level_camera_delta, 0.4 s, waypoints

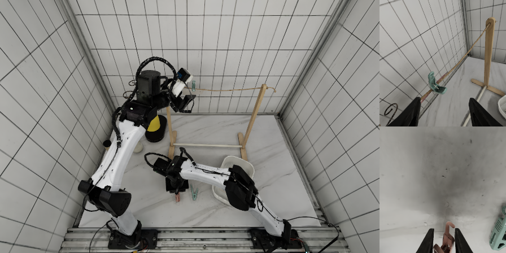R -59 861 319, -5 100 -1, 99 5 14, 24. L -6 431 541, 69 25 67, 61 30 -74, 60. Camera 896, 0 76 64, 100 0 0

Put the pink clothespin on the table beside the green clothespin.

R506510494500500496505 L500500499501500500501
